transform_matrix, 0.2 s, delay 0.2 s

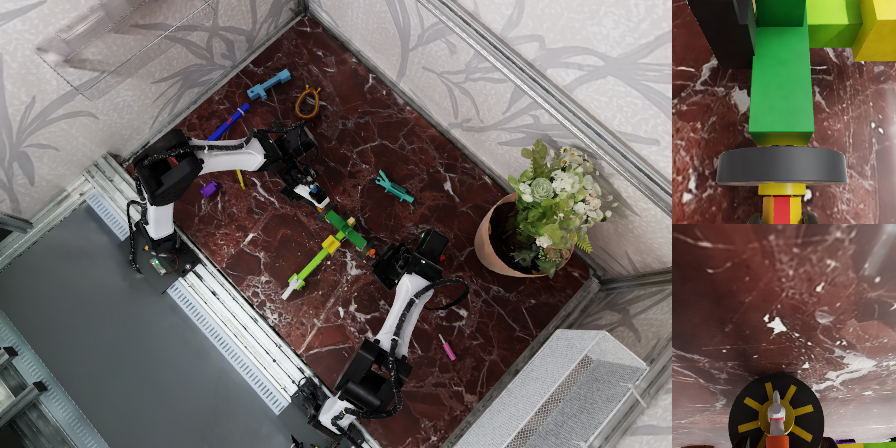R 359 -120 59, -8 51 -86, -100 -4 6, 31. L 353 96 35, 3 -74 -67, -100 -4 0, 17. Camera 179 -152 1166, 15 15 -98, 71 -70 0
right matrix: 0.005 -0.997 -0.077 0.359 -0.861 -0.043 0.507 -0.120 -0.508 0.064 -0.859 0.059; gripper: 0.031
left matrix: 0.029 -0.999 0.028 0.353 -0.673 -0.040 -0.738 0.096 0.739 0.002 -0.674 0.035; gripper: 0.017

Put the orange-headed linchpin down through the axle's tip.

right matrix: 0.027 -0.999 -0.042 0.363 -0.854 -0.045 0.519 -0.119 -0.520 0.022 -0.854 0.076; gripper: 0.032
left matrix: 0.030 -0.999 0.023 0.351 -0.678 -0.037 -0.734 0.095 0.734 0.007 -0.679 0.034; gripper: 0.000
